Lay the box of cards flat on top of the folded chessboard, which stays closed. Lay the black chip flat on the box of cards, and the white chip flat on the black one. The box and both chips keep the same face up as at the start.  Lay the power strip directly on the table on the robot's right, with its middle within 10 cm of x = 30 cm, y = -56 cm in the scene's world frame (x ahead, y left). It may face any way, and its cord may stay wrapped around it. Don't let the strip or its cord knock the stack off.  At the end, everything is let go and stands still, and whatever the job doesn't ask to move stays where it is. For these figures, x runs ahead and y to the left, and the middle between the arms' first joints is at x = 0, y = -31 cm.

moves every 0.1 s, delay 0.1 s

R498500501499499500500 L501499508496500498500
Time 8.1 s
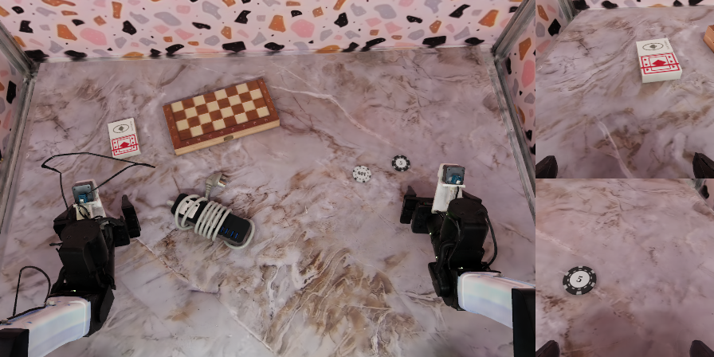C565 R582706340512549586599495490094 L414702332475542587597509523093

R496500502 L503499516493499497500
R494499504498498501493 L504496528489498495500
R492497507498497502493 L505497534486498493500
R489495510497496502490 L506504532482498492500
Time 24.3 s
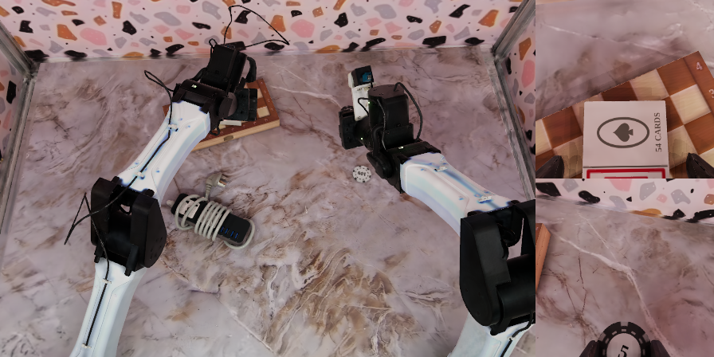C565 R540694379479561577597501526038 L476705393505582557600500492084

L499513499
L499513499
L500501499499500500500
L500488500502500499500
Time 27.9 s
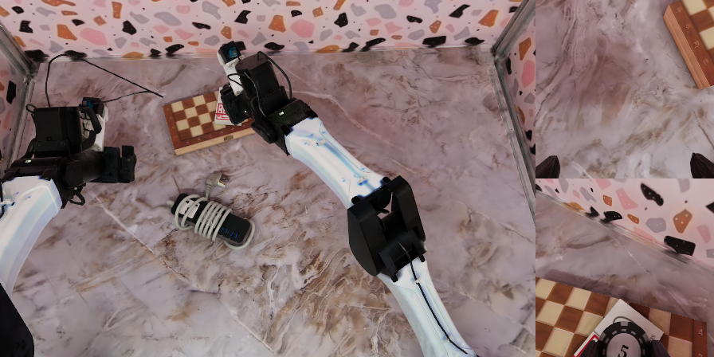C565 R478694394455557569584501555038 L419693352504583556600500493090

R496517500 L481489478
R496516500 L486489481
R496513499 L494490486501503499500
R496509499 L496491487
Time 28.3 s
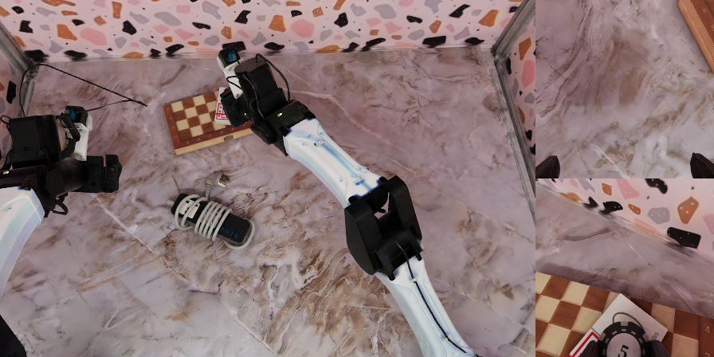C565 R478698394455559567584501555038 L413692347503583555600500493090

R496507500 L497491487
R496506500 L495491486
R496507499 L494490487
R497505500 L495490488
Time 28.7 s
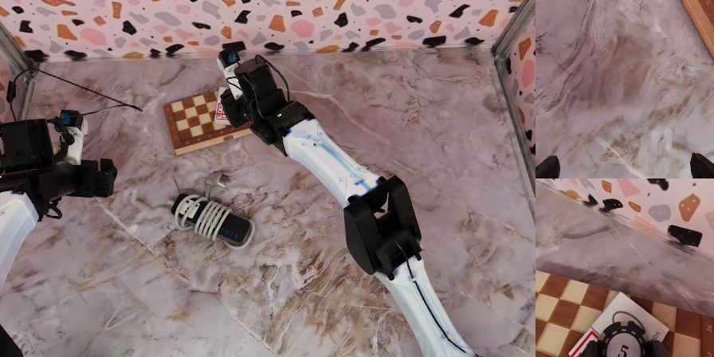C565 R478699394455559567584501555038 L411692345504583555600501492090

R497502500 L495491487500501498500
R499499501 L497491488
R499497502 L499491490
R500497502 L501490492
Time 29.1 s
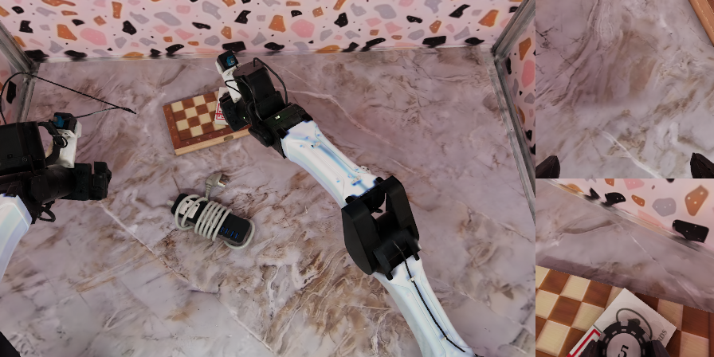C565 R477701393455560566583501555038 L409692344504584554600500492090

R500497502 L502490493
R500497501 L501490493
R500498501 L501489494
L501491495
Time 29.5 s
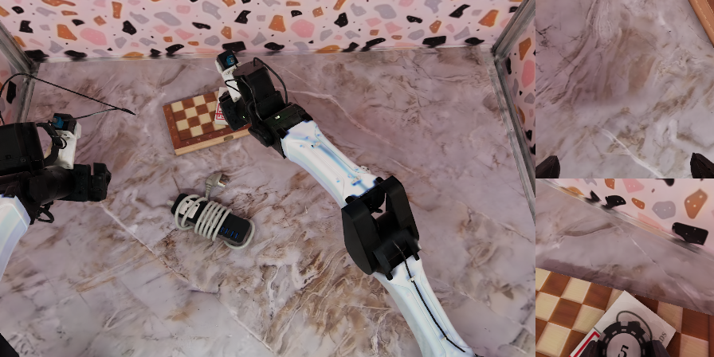C565 R477700393455559567583501556038 L409691343505584554600500491090

L502496496
L501501497
L501503498
L500502499
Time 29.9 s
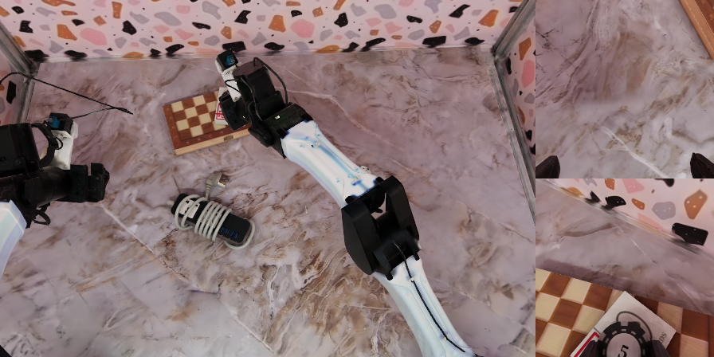C565 R477700394455559567583501556038 L409689342506583555600499491090

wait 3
R499503500499500500490
R498507499
R498511498498500499490
R497517496497500498490
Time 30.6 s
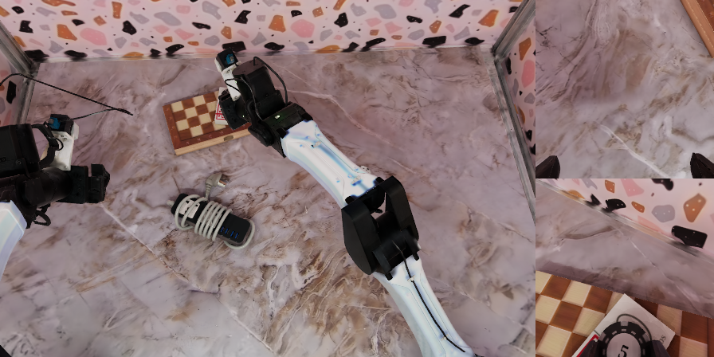C565 R477699394455559567583501556038 L409689342506583555600499491090

R497517496497500498490
R498514496497501498490
R499509497498501499524
R500505497498501499524
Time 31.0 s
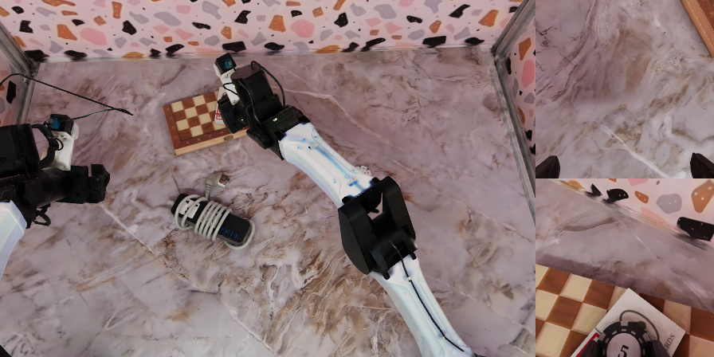C565 R476703393455560566583500556041 L409689342506583555600499491090

R501505498498501499518
R501505498
R501505498
R501507497
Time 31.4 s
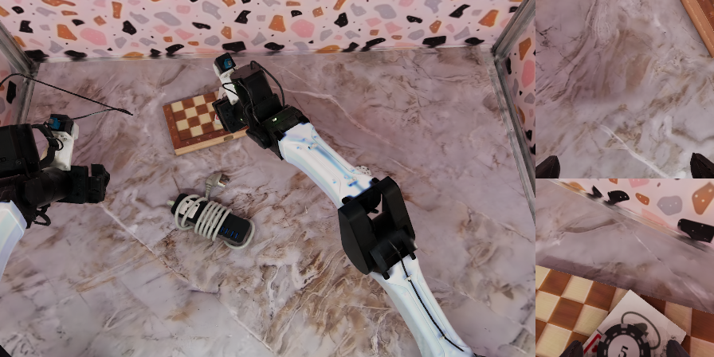C565 R476702393455560566583500556061 L409689342506583555600499491090

R501495497500501500500
R501482498502501501500
R508473495503502502500
R515465491504502503500
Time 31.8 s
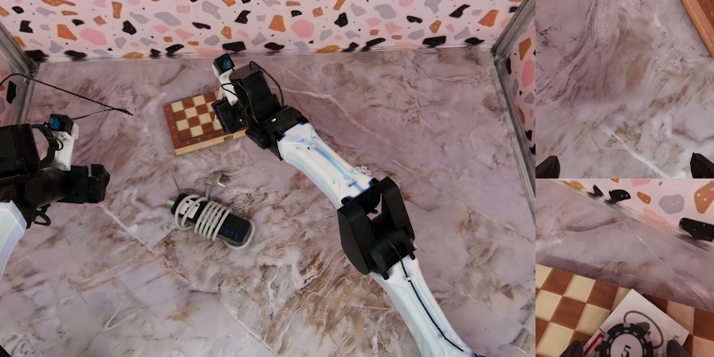C565 R475703393455560566583501556061 L409689342506583555600499491090

R523462486504503503500
R526458485506504504500
R529460486507505505500
R534464487508506505500
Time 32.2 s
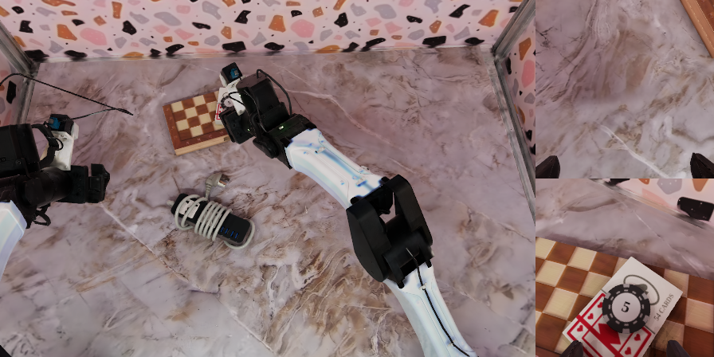C565 R481703385457563564583501555061 L409689342506583555600499491090

R539468487507507504500
R542469486507508504500
R531467493508507504500
R531467491508506505500
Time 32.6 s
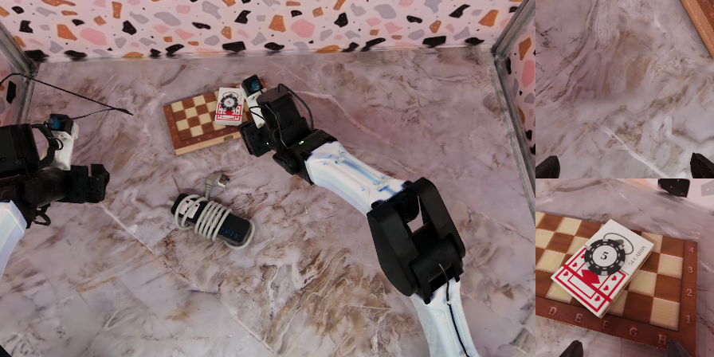C565 R491703378460565565586501551061 L409689342506583555600499491090

R533470488508506505500
R535475486506506504500
R537474486506507503500
R537472486507507503500
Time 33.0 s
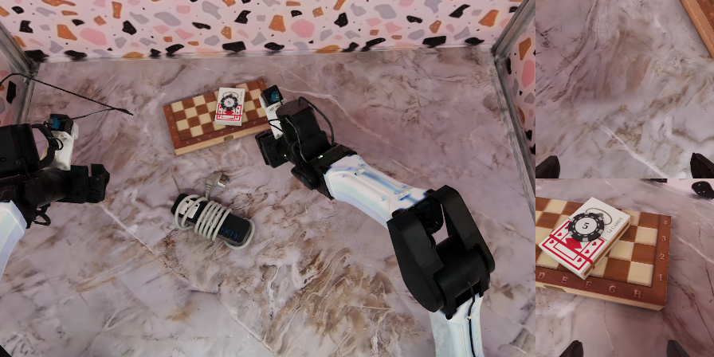C565 R500702372463564567588501548061 L409689342506583555600499491090

R539476482506507503500
R541477481506507503500
R542479482506507503500
R543481480506507503500
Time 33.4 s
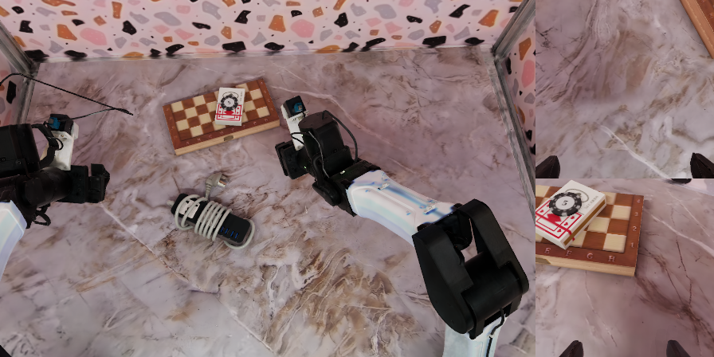C565 R511702365467564569590500543061 L409689342506583555600499491090

R531480487506506503500
R530482486506506503500
R532485485506506503500
R540490478504506502500
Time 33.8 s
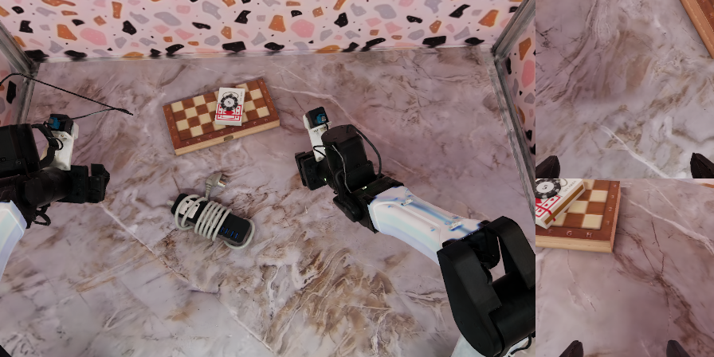C565 R521701359470564571592500539061 L409689342506583555600499491090

R533488485505506502500
R531488486506505502500
R531491483506505502500
R538496478505505502500
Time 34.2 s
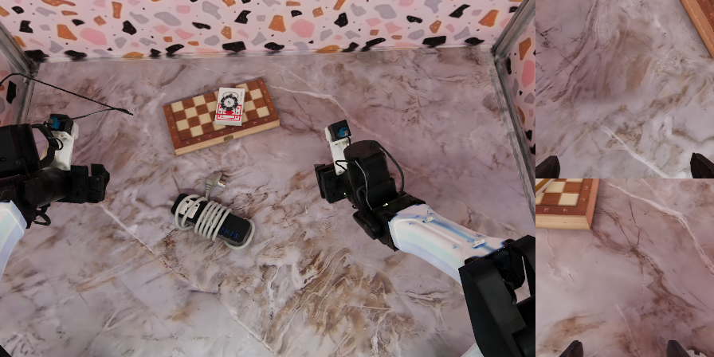C565 R531703353474564572594501534061 L409689342506583555600499491090

R529492484505504502500
R526491486506503502505
R522492487506502502505
R524496485505502501500
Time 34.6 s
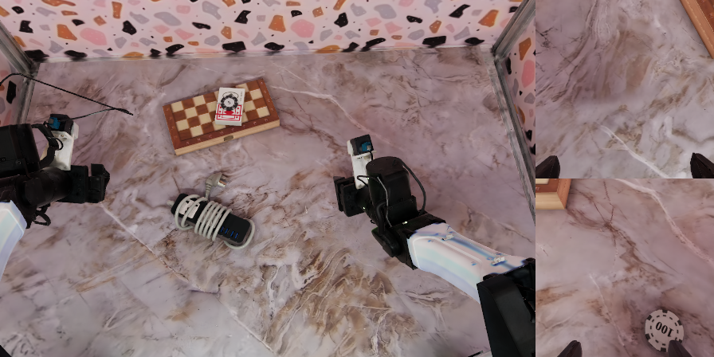C565 R541705347478565573596501528064 L409689342506583555600499491090

R522496487505502501500
R517494489506501501500
R511491493506500501500
R509490494506500501500
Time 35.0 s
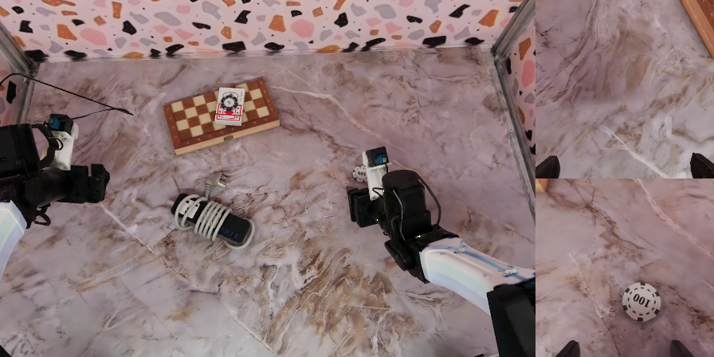C565 R547708343481565574597500525065 L409689342506583555600499491090

R508490496506500501500
R510492494505500501500
R510493494504500501500
R510493494504500501500
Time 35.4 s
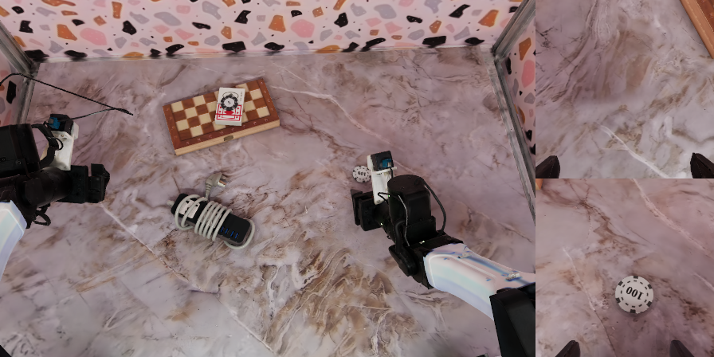C565 R549708341481564574597500524065 L409689342506583555600499491090

R509493493505499501500
R507493494505499501500
R505492495505499501500
R503489498505499501500
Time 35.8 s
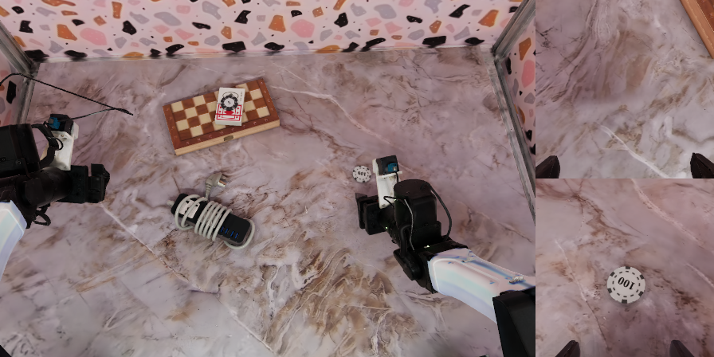C565 R551709340482564574597501523065 L409689342506583555600499491090

R503489498505499501500
R503490498504499501500
R503490498504499501500
R502492499503499501500
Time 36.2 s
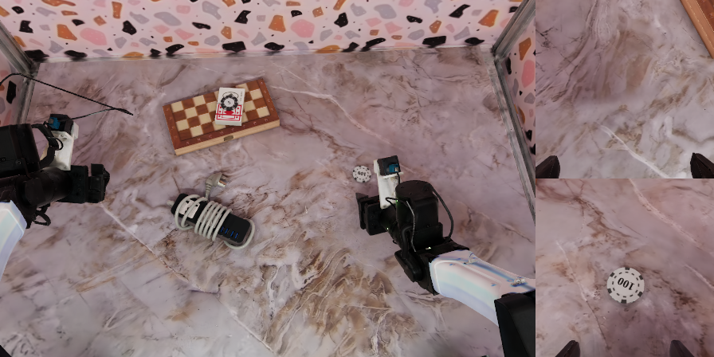C565 R552708340481563575597501523065 L409689342506583555600499491090

R500495499
hold
hold
hold
